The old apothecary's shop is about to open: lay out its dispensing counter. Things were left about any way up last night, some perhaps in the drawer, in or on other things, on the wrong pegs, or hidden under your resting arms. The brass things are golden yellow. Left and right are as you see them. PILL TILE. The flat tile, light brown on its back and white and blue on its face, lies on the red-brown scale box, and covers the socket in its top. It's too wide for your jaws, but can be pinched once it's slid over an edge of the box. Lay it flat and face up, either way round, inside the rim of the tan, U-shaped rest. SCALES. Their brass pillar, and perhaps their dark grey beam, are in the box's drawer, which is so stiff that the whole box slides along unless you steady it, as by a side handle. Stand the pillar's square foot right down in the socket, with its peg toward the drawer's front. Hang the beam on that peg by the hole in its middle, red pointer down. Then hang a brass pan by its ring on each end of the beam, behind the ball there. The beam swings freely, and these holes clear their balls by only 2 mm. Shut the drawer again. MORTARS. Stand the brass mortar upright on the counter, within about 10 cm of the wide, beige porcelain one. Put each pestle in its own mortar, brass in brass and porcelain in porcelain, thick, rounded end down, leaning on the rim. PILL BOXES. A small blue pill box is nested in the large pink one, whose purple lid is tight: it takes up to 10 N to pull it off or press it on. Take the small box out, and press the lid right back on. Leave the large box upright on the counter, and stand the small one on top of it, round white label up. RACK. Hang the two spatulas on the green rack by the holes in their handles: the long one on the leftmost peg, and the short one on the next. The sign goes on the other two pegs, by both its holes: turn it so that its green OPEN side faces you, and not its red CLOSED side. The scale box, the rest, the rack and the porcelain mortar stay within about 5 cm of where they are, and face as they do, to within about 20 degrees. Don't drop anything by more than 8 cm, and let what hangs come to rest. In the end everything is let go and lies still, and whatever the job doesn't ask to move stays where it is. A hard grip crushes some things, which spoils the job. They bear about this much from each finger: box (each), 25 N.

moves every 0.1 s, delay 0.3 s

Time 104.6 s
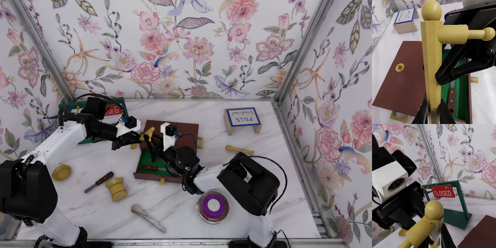C550 R463658372425483563556534576015 L458667374580558515508514401015

R501495502 L502501498
R501495501 L502502498
R501495501 L502502498
R501495501 L502501498
R501495501 L502502498
R501495501 L502501498
R501495501 L502501498
R501495501 L502501498
R501495501 L502501498
R501495501 L502501498
R501495501 L502502498
R501495501 L502501498
R501495501 L502501498499501500515
R501495501 L502501498499501500515
R501495501 L502501497499501500513
R503501499
R503502499
R503502499
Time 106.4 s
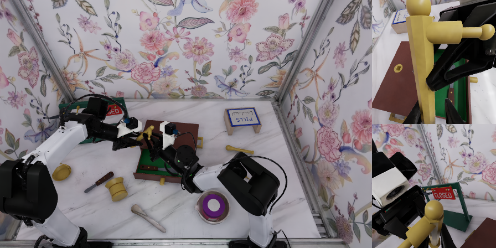C550 R463656373425482564556534576015 L459667373580559514507515401029

R503502499 L489493499
R503502499 L479486497
R503502499 L471478495
R504502500 L467472496
R503503501 L479476496501501497500
R502503500 L492483496501502497500
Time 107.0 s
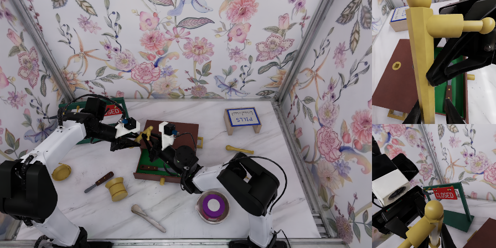C550 R462656372424482563555534576015 L458668372579560513506513401029

L500489497501503497500
L502490501502502496500
L502488503503501496500
L502488504504501496500
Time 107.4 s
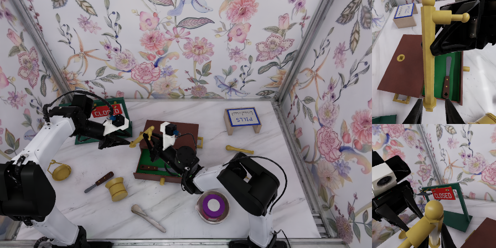C550 R463656372425482564556534575015 L449663371578561513508511401029

L501489504504500497500
L501492503503500498500
L500496502
L500496502
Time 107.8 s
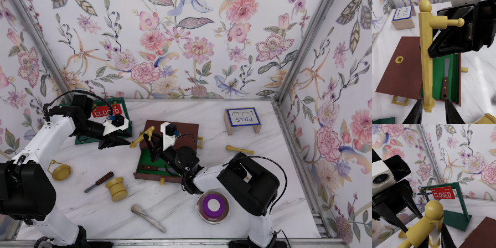C550 R463657372425482564556534575015 L449662370579560512507511401029

L499497502
L499498502
L499499501
hold
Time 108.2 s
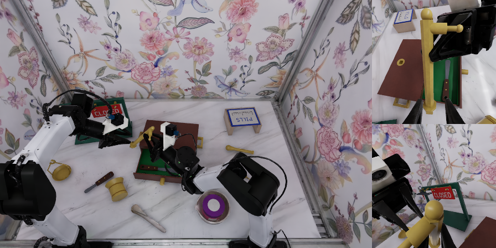C550 R463657372425482564556534575015 L450661371580558512506512401029

hold
hold
hold
R504500508499501496490 L499491492
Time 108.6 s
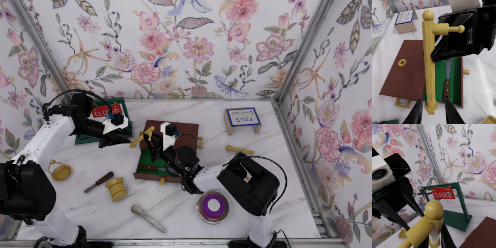C550 R463657372425482564556534575015 L450661371580558513506513401029

R508500516498502492490 L499483486
R513499528497503487490 L500473476
R515498535497503484490 L500466470
R509497530497502485490 L500471473
R509499530496502483490 L500480478496500500500
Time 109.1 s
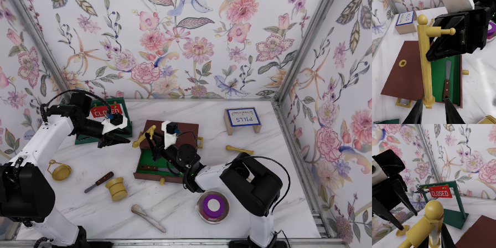C550 R466657375425487565559533574015 L449658370580558514506515401029

R509503531495502480490 L500490483495500500500
R508503528495501482490 L500496487494500500500
R512503532495502481490 L501495488496500500500
R514504533495503480490 L501493489
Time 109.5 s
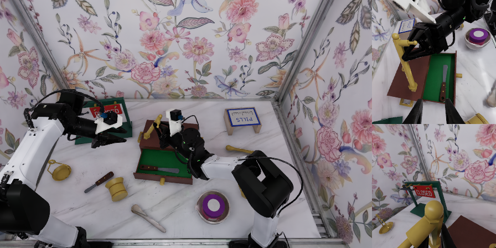C550 R471656385428497569566527570015 L449648363580557516506518402029

R510502528496502482490 L501493490
R511504529495502482490 L501494492
R510511528494502482490 L501496493
R509516528493502482490 L501497494
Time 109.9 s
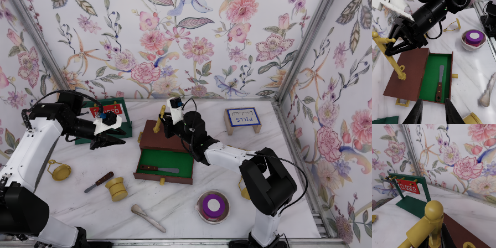C550 R476655397432514572573516566015 L449647361580558514506516401029

R505521521493501486490 L501497494
R503528516493500487490 L501497495
R502530514494500489490 L501498495
R501526515495501491490 L501498496
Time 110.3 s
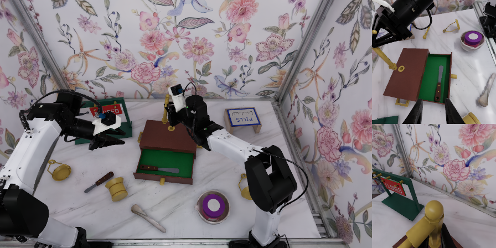C550 R481651405437523574577506564015 L449646360580558514506515401029

R500520514496501493490 L501498496
R499516511498500496490 L501499497
R498514509 L501499497
R497516508
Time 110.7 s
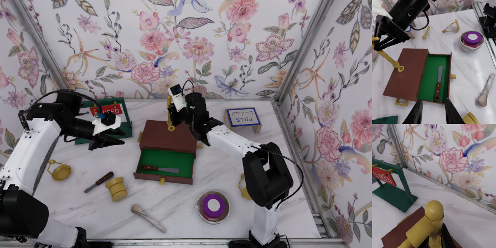C550 R483657408440533573578501563015 L449646359580558514507515401029

R496518507
R496519507
R496517506
R496516505
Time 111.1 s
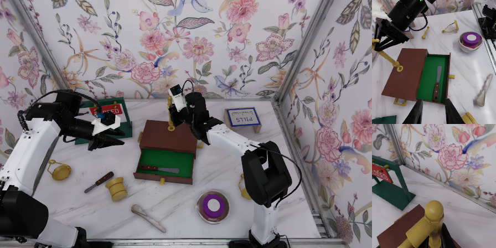C550 R483659409441535573578500563015 L449645359580558514507514401029

R496515505
R497515505
R497515505
R497516505
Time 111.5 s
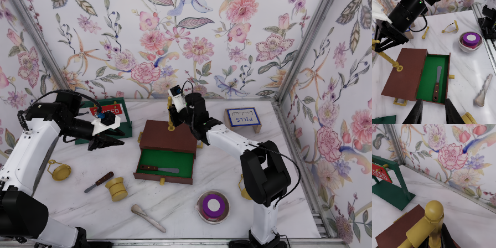C550 R483659409441535573578500563015 L449645359580558514507514401029

R497514504
R498508502
hold
R499497500
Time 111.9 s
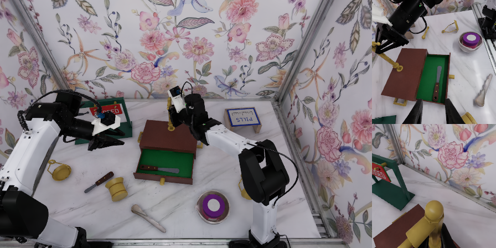C550 R483662410441536573578500563015 L449645359580558514507514401029

R500497500
hold
hold
hold
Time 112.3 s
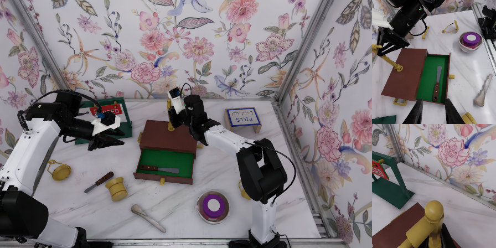C550 R482664411441536572578500563015 L449645359580558514507514401029

R500500499
R499502499
R499503499500501500490
R499504499
R499504499
R500505500
R500505501
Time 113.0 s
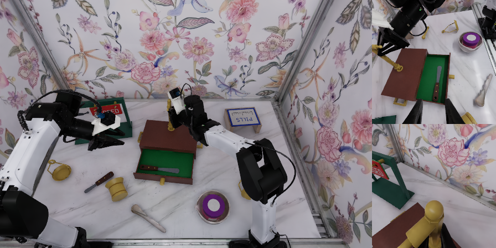C550 R482664411441536572578500563015 L449645359580558514507514401029

R500505501
R500505501
R500505501
R499505500
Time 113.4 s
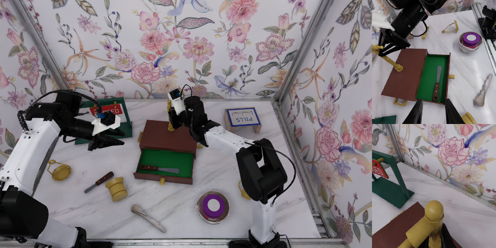C550 R483665410441536573578500563015 L449645359580558514507514401029

R499505500
R499505500
R501505501
R501504501
R500503501
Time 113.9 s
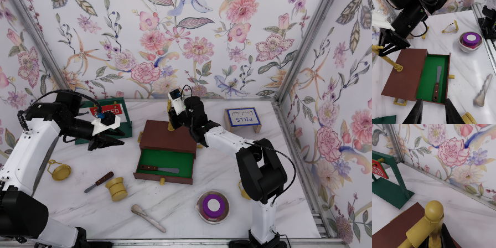C550 R483665410441535573578500563015 L449645359580558514507514401029

hold
hold
R500504501
R500507500
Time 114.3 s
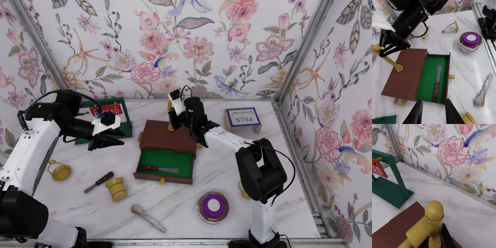C550 R483666411442536573578500563015 L449645359580558514507514401029

R500509501
R500511501
R500509500
R500506500
R500503500
R500503500
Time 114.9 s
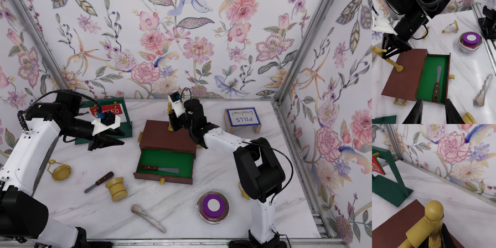C550 R483669411442536573578500562015 L449645359580558514507514401029

R500504499
R500503500
R500503500
R500504500
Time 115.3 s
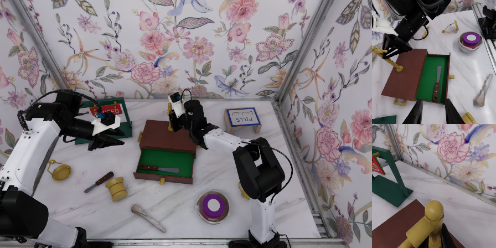C550 R483669411442536573578500562015 L449645359580558514507514401029

R500503500
R500503500
R500503500
R500503500
R500503500
R500503500
R500503500
R500503500499500499518 L495502503500497499500
R500503500499500499518 L490503506501494498500
R506499491499500499516 L482506510502489496500
R513490482 L475509513503484494500
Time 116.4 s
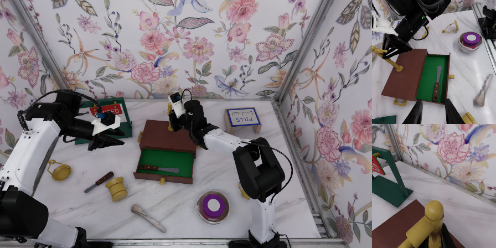C550 R483669411442535573578500562015 L449645359580558514507514401029

R522480475 L470509517505481492500
R529462473503499502500 L468508521506479491500
R536450481505499503500 L471506522507480491500
R542452489504499503500 L473504522507482491500
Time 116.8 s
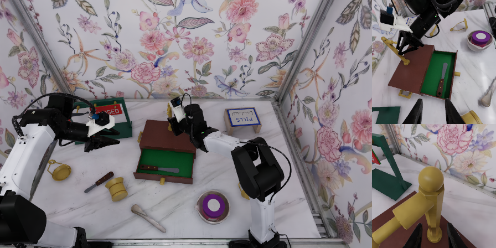C550 R484676408443540572579500562032 L443648361579556525519516403029

R541463493502498501500 L477502520507484492500
R539474491500497500500 L477502520507485492500
R537477488499495499500 L477502519507485493500
R536476487499495500500 L476502518507485493500
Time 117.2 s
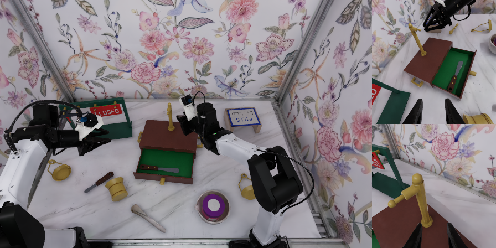C550 R496665405444536575580500560032 L433651366576548544541518411029

R537472487499495500500 L474502519507484493505
R537471487500495500500 L472502520508483493505
R531473486499494500500 L475501518507484494500
R522475487500494500500 L471501521508482494500
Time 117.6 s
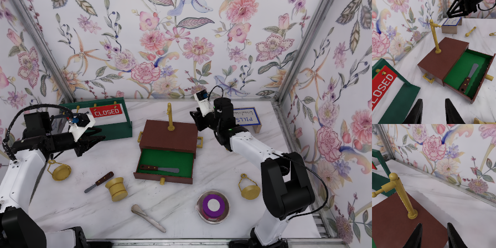C550 R509661406446536576581499559032 L426653371570541558556519419030

R513475487501494501500 L466501523509479494500
R508473488502494501500 L459504526510475494500
R507470489503495502500 L456504527510473494500
R506469490503496502500 L454501528511472494500
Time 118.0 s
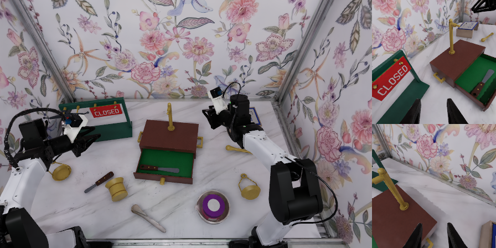C550 R520659406446539575581500558032 L420655374565534568567517428034

R504469491504496502500 L452500529511471494500
R502471491504496501500 L451502529511470493505
R501472491504496501500 L450502528511470493505
R500473491503497501500 L449501527512469493500
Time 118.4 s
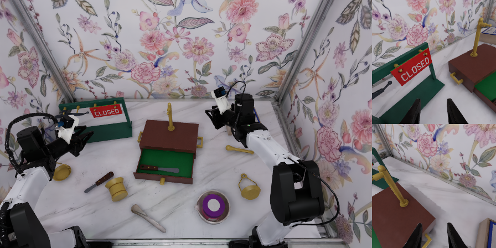C550 R523658405445540573580501560032 L408659381548525584584514447034

R500473492504497502500 L448499525513469493500
R500472492504497502500 L449497523513469494500
R500473492504497502500 L452495519512471495500
R499475493504498501500 L460492514512476496500
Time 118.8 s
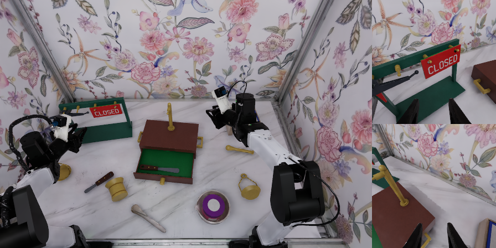C550 R524658405444540573580501561032 L398664387531519593594509467038

R499485495 L465492511511479497500
R499498498 L469493509510481498500
R499506500 L473493507509483498500
R500507501 L477492506508485499500
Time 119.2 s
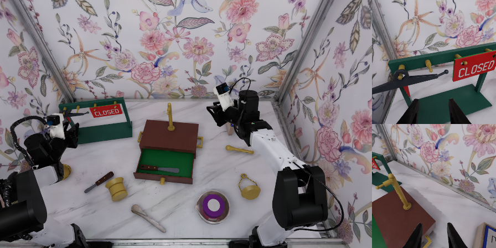C550 R524652403442536573579500562032 L386667394509512599599504490038

R500506501 L480490505508487499500
R500505501 L482490505508489500500
R500504502 L483490505507489500500
R500504502 L483490506507489500500
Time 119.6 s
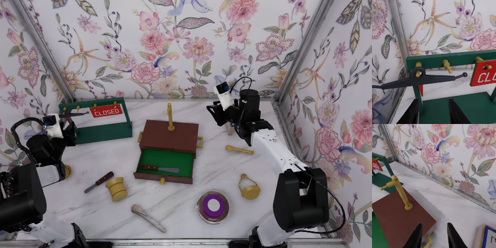C550 R524650402442536573578499563032 L380668396496509600600500504038

R500504502 L484488506508490500500
R500504501 L487487505508492501500
R500503501 L490487503507493501500
R500502501 L492486502507494502500
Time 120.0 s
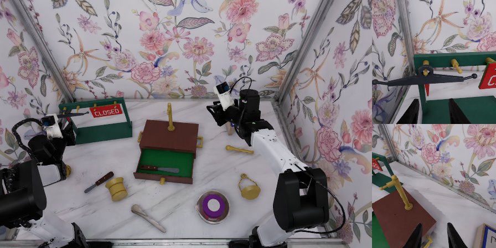C550 R524650402442536573578499563032 L377669397490508599600498510038

L493486502506495502500
L493486502506495502500
L494488502505496502500
L496492501504497502500
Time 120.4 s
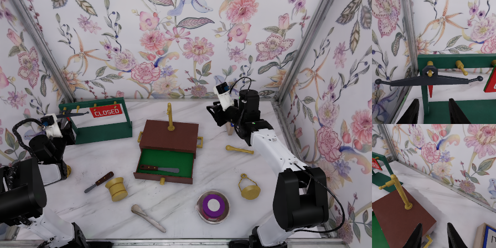C550 R524651402442536573578500563032 L375670398487507599599497513038

L498496501
hold
hold
hold
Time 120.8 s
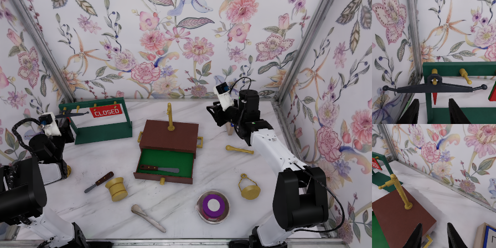C550 R524651403442537573578500563032 L374666398483502599599498517038

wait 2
L500500506
L499500511500501499500
L499500516
L499501516500501499500
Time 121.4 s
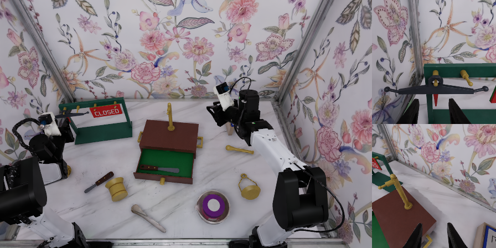C550 R524651403442537573578500562032 L374666398483501598598499517038

L499502510
L498503509
L498503508
L498503507
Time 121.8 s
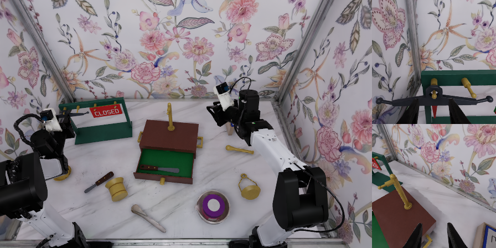C550 R524651403442537573578500562032 L373665403484500599599499516038

L499504507
L499506507
L499506506
L498506506
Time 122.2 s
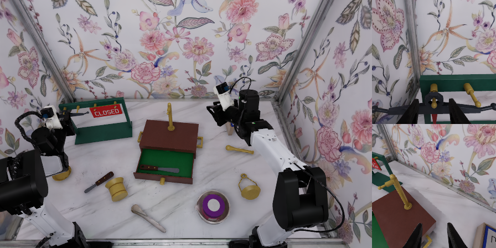C550 R524651403442536573578499562032 L373664406484499599599499516038

L498505506
L498505505
L499505502
L499505500
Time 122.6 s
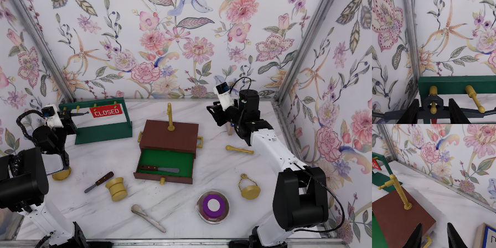C550 R524651403442536573578499562032 L373665408484499599599499516038

L500505500
L500505500
L500505500
L499505500499499499461
L499505500499499499461
L500505500499500499476
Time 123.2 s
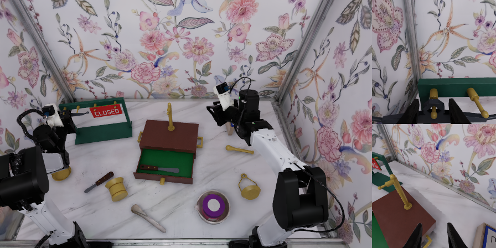C550 R524651403442536573578499562032 L372665409484499599599499516038

L500504500499500499476
L500504500499500500476
L500504500
L500504500
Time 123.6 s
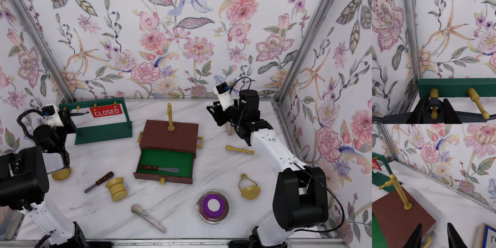C550 R524651403442536573578499562032 L372665409483499599599498517024

L500504499
L500504499
L500504499
L500504499
L500504499
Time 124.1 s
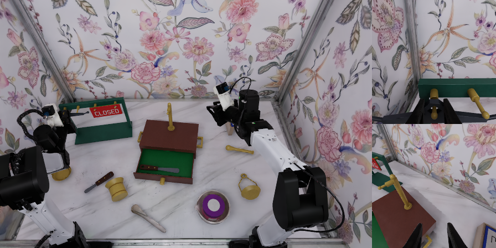C550 R524651403442536573578499562032 L372665409483498599599498517024

L500504499
L500504499
L500504499
L500504499
L500504500
L500503500
L499501499
L498498498500500500490
L498498496
L499498494
L500498491
L501498489
L501498487
L501498486
L500498489
L501498489
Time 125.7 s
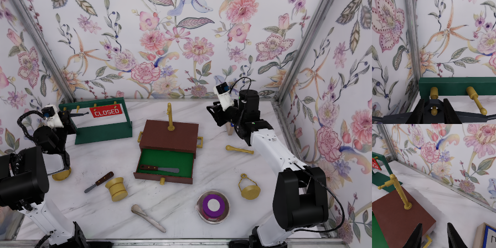C550 R524651403442536573578500562032 L373665408483497599599498517024

L501499488
L501499486
L501499486
L501499488
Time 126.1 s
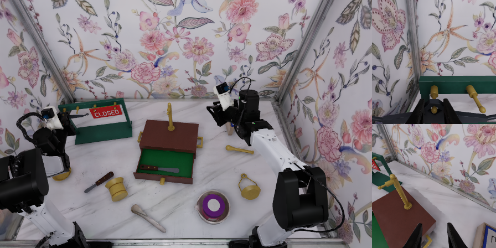C550 R524651403442536573578500562032 L373665405483497598598498517024

L500499491
L500499493
L500499494
L500499495
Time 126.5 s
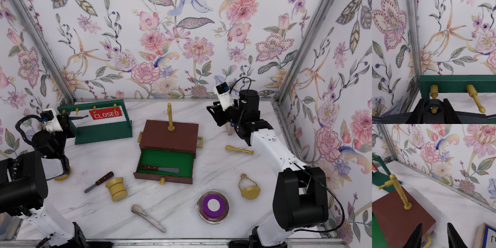C550 R524651403442536573578500562032 L373665403483497598598498517024

L500499495
L499499496
L499499497
hold
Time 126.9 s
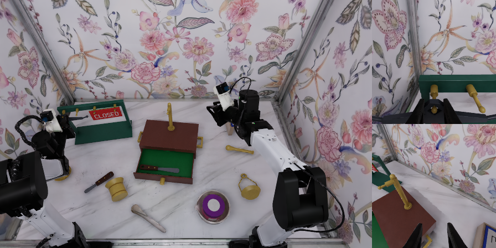C550 R524651403442536573578500562032 L373665402483497598599498517024

hold
hold
hold
L498499503
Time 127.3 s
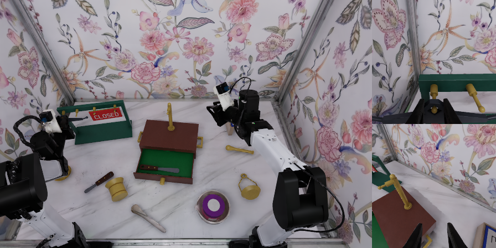C550 R524651403442536573578500562032 L374665401484499599599498516024

L498499506
L497499508
L497499511
L497499514
L497499515
L497499515
L497500515
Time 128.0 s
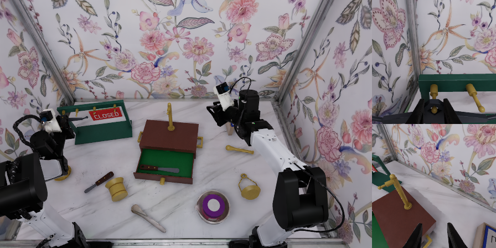C550 R524651403442536573578500562032 L373665402484499599599498516024

L497499515
L497498514
L498496511
L498494508
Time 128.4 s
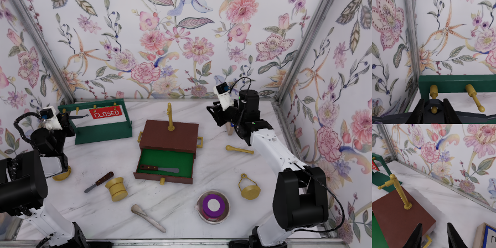C550 R524651403442536573578500562032 L373665405485499599599498515024

L498494507
L498494507
L499494506
L499494506
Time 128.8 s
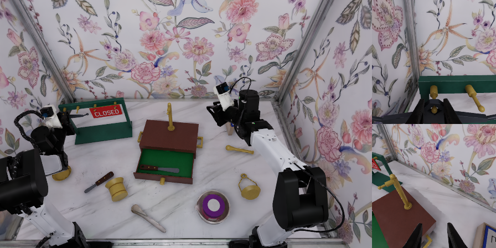C550 R524651403442536573578500562032 L373665407485500599599498515024

L499494506502498501490
L499494506502498501490
L498494505503498501490
L498494504503499501490
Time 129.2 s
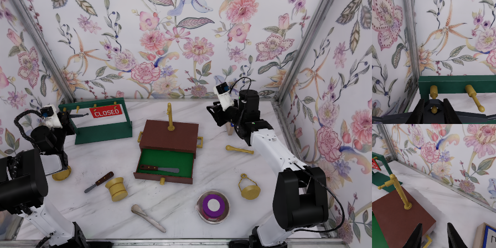C550 R524651403442536573578500562032 L373665407485501599599498515024

L499494503503500501490
L499494502
L500494501
L500494501
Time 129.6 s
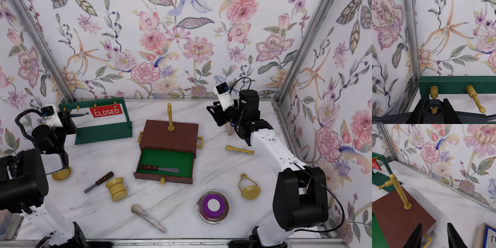C550 R524651403442536573578499562032 L372665408484501599599498516024

L500494501
L500494500
L500494500
L500495500
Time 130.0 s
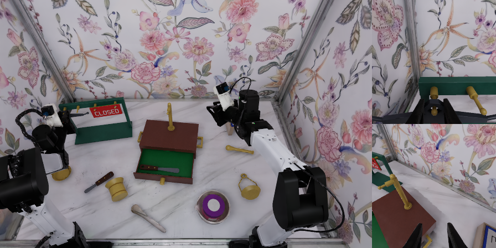C550 R524651403442536573578499562032 L372665408484501599599498516024

L500495500
L500495500
L501496500
L501496500
L502497500
